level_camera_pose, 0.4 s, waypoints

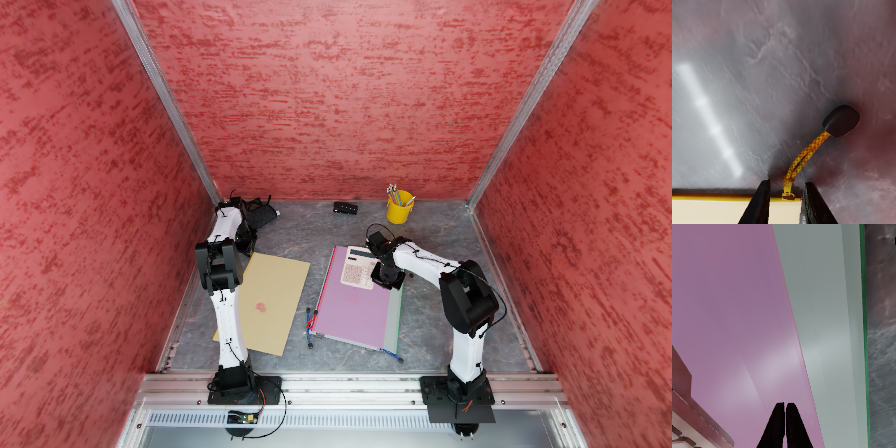R 181 886 424, 6 100 2, 88 -4 -47, 0. L -334 903 576, 0 100 -3, 22 3 97, 21. Camera 921, 1 78 62, 100 -1 0
R545721356506600502588496453000 L417726394500600497522503597021

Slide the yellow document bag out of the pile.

R549715354510599497588490454013 L422716391501600498534501594022
